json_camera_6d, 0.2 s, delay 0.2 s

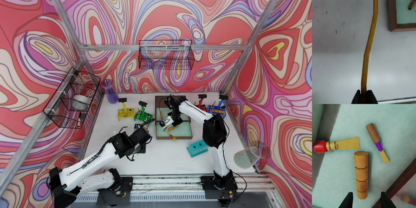R 129 144 931, -1 61 79, -46 -71 54, 35. L -95 241 737, 8 27 96, 100 0 -8, 6. Camera 885, -1 -64 -77
{"right": {"position": [0.129, 0.144, 0.931], "rotation": [-0.888, 0.358, -0.290, -0.460, -0.707, 0.537], "gripper": 0.035}, "left": {"position": [-0.095, 0.241, 0.737], "rotation": [0.017, -0.962, 0.271, 0.997, -0.005, -0.081], "gripper": 0.006}}

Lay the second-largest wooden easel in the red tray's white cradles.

{"right": {"position": [0.131, 0.151, 0.931], "rotation": [-0.884, 0.375, -0.279, -0.467, -0.680, 0.566], "gripper": 0.035}, "left": {"position": [-0.095, 0.241, 0.737], "rotation": [0.017, -0.962, 0.271, 0.997, -0.005, -0.081], "gripper": 0.000}}
